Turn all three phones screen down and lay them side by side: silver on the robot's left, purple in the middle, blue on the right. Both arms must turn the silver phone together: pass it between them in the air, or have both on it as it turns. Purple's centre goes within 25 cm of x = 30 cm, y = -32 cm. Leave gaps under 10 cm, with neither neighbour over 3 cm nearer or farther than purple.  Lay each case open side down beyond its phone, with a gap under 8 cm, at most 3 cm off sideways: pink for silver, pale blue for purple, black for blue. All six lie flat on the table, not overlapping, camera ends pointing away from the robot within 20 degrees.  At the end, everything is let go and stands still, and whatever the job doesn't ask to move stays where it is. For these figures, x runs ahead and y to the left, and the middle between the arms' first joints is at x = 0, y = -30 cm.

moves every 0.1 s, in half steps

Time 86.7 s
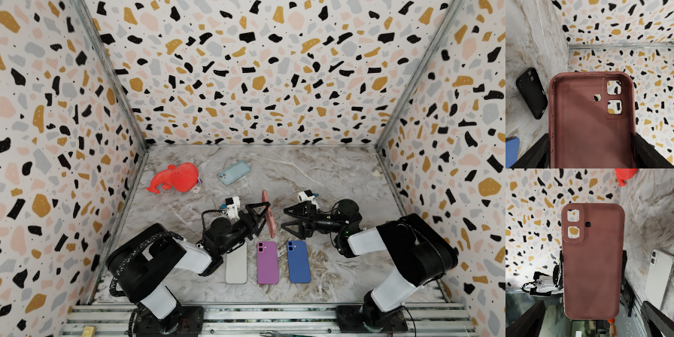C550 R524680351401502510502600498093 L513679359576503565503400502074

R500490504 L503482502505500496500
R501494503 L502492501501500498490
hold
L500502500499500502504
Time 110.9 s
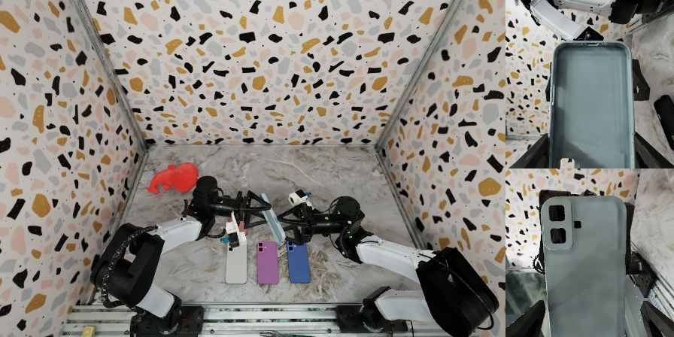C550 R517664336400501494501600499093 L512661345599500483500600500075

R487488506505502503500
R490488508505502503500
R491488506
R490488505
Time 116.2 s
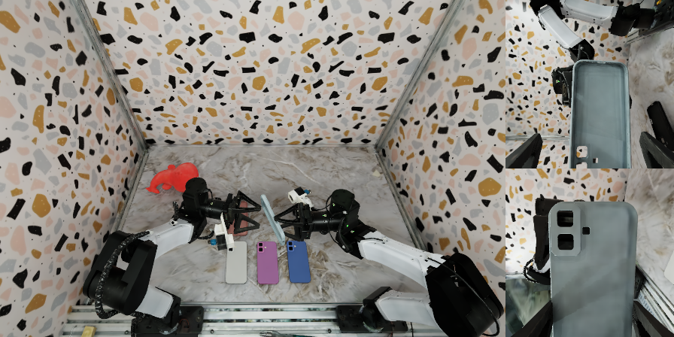C550 R516665338401511497511599503074 L504662342598499479499600491093

R501520522509506473500 L475506499447494510500
R501528522506506471500 L477500500447494510500
R501528522506506471500 L477496503448494508500
R500524523509506470500 L477500503445492509500
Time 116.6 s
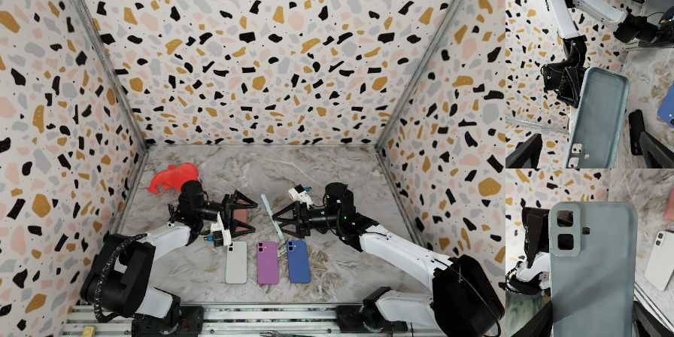C550 R517668341403525501525597505074 L502663342599499483495594466093

R497528524509506470500 L477506503443492510500
R497532524507506469500 L477502503444492508500
R497532524506506471500 L478502505442492507500
R498530527506506471500 L480506506442492507500
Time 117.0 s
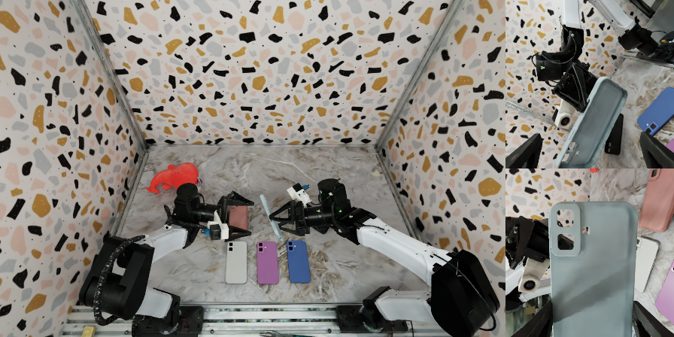C550 R516673344408539505539592506074 L499665342599499487493580440093

R495528527508504472500 L480504509444492508500
R495526527508504472500 L480504509445492506500
R495526527508504472500 L480506509443492505500
R497526528508504472500 L480508509441492504500
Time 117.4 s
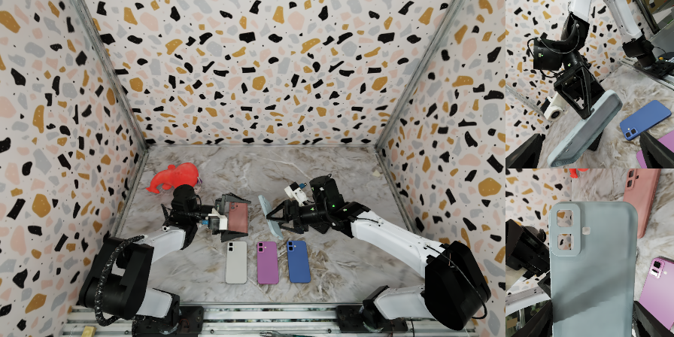C550 R516678348415551508552585507074 L497666343600499490493560420093

R496526530508504472500 L482508510443492505500
R497526531508504472500 L483508513444490503500
R496526530508504472500 L482512515444490503500
R497528531508506472500 L483514516441490504500
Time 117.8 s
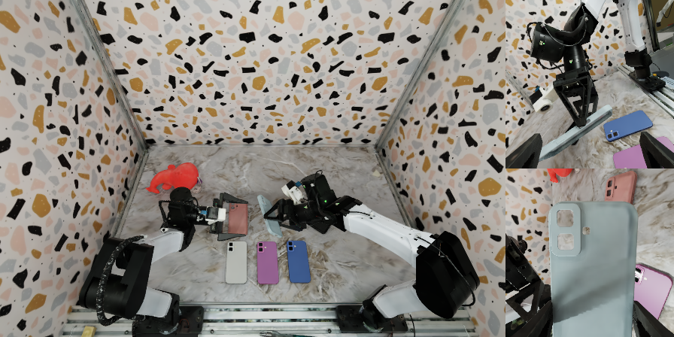C550 R515684351423563512564577508074 L495667344600499494494536407093

R496528530508506472500 L484512518442490502500
R497528531508506472500 L484514518442490502500
R497526531508504472500 L483516520442488502500
R496526533509504473500 L485514521445488502500
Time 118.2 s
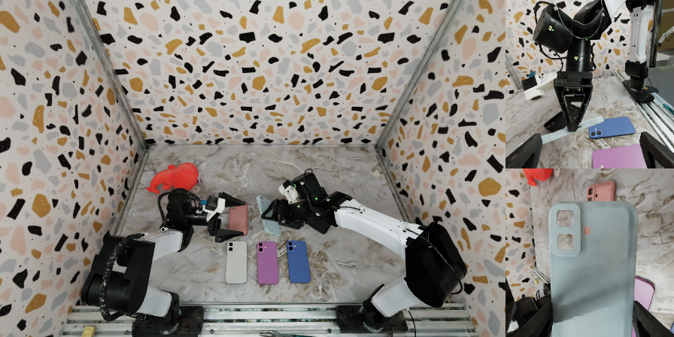C550 R515689355433573516574567508074 L493669345600500497497508400093

R496526533508504472500 L485512521446488500500
R497528531508506472500 L485514521444488499500
R497528531508506472500 L485514521444488499500
R500528531508506472500 L485510521447488498500
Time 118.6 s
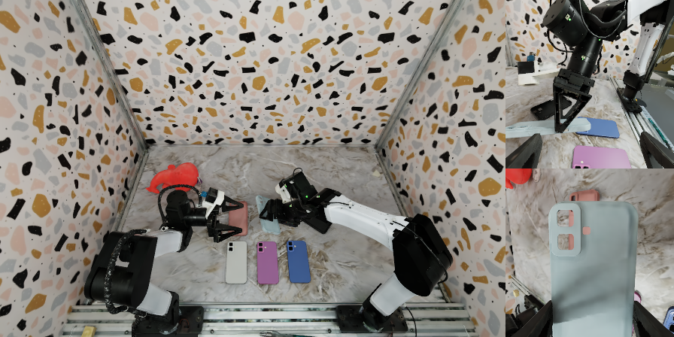C550 R514694359444581519583555509074 L492672347600500501501478402093

R500528531508506472500 L486508519447488498500
R500526531508506472500 L486510519447488498500
R499526528508506472500 L486510519447488498500
R499528528506506471500 L485510521448486497500
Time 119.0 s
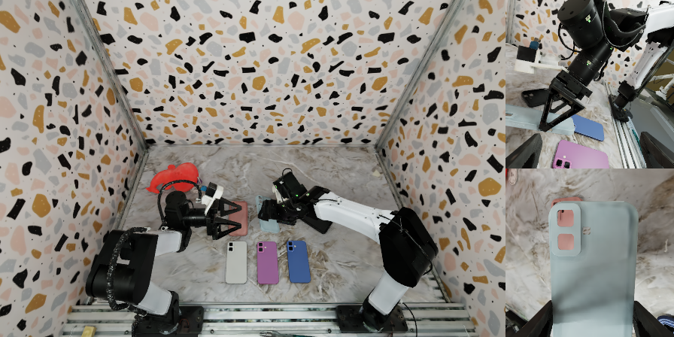C550 R514700362457587524590542508074 L490673349600501505505449414093

R499528528506506471500 L485512521447486496500
R502528527506508471500 L488512520447486496500
R504528524506508471500 L488508520449488495500
R505528522506508471500 L488506520449488495500
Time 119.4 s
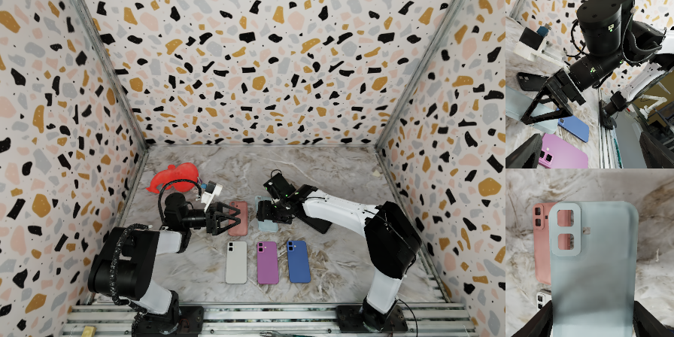C550 R513704365468591527595531508074 L490675350600501508507429430093

R505528522504508470500 L486506519450488493500
R505528522504510470500 L487508518450486493500
R506526520505510468500 L487506518450486493500
R508526517505510468500 L487504518450486493500
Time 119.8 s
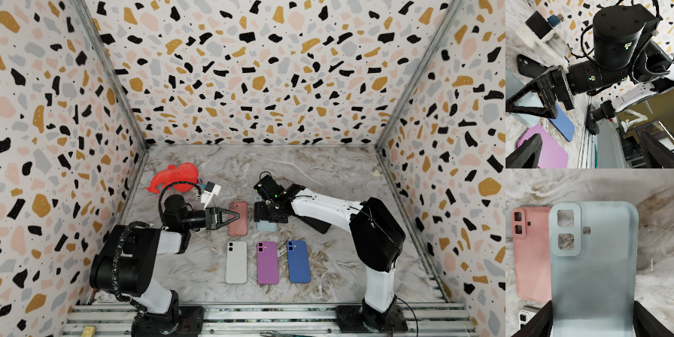C550 R512708367481593530598517507074 L489676351599501512507412453093

R511526513505512468500 L487502518450488490500
R513526513505512468500 L487504518450488490500
R514526511505512473500 L488504516450488490500
R515524509503510476500 L488500516451486491500
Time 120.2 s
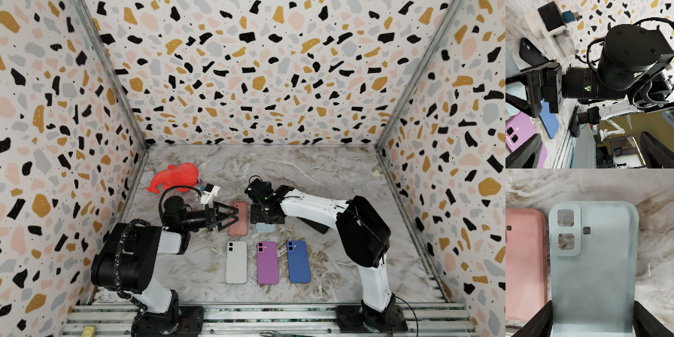C550 R512712369494594533600505505074 L488677352599502515505402479093

R516528508501510482500 L489500514460488492500
R512528507501508487500 L488498512471490494500
R510528506501506491500 L488496512480490495500
R507526504501504494500 L489496510486492496500
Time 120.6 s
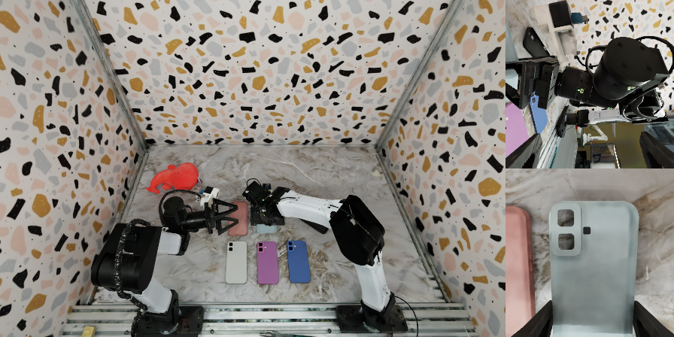C550 R513715369498594534600501504074 L488678353598502518503400497093

R505526503500504496500 L489496510490492497500
R509526501500504496500 L490494508497492498500
R510530499500506493500 L490494508501494498500
R511532497498506492500 L492494509505494499500
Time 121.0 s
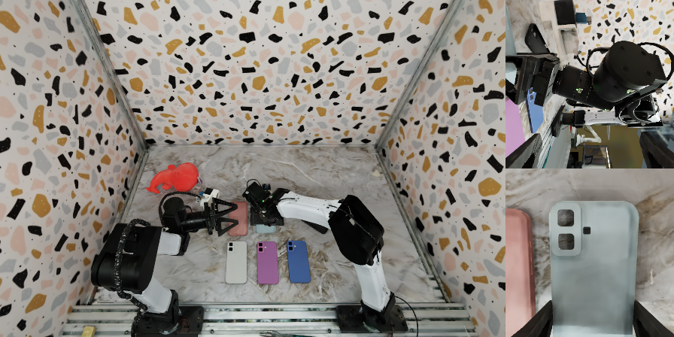C550 R512717370497594535600501503074 L487678353598502519502400504093

R510530499498504492500 L492492509507494500500
R511528497497504493500 L492492509507494500500
R511522497499504495500 L494494506507496500500
R513520498499504495500 L496496502505498499500
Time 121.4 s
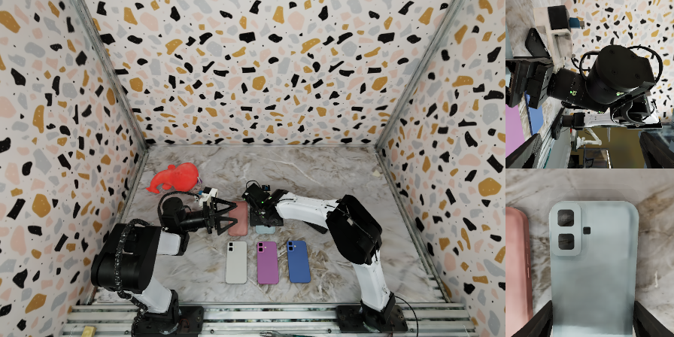C550 R512719370498594535600501503074 L487677354598501521501400501093

R513518498497504493500
R511516497497504493500
R513516498497504493500
R511514497499504495500 L499504502
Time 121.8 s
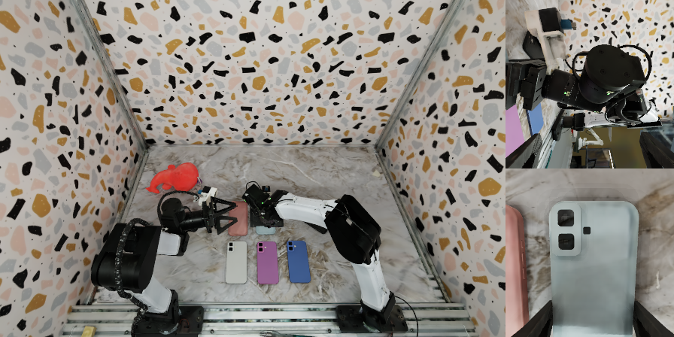C550 R513720370499594534600500503074 L486677354598501521501400500093

R510508499499504495500
R508504498
R505502499
hold
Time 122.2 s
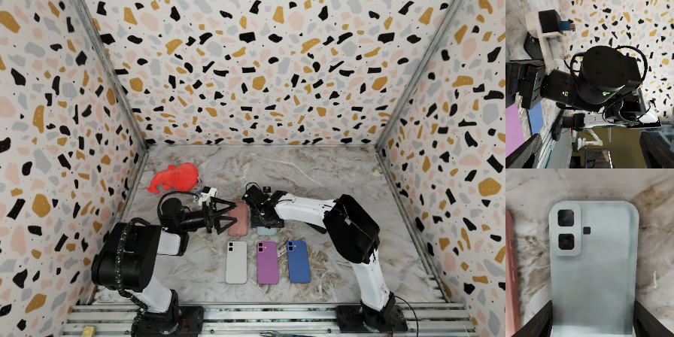C550 R514721370501594534600498502074 L486677354598501521501400501093

hold
hold
hold
R499494502500500500521
R497490501500500500521
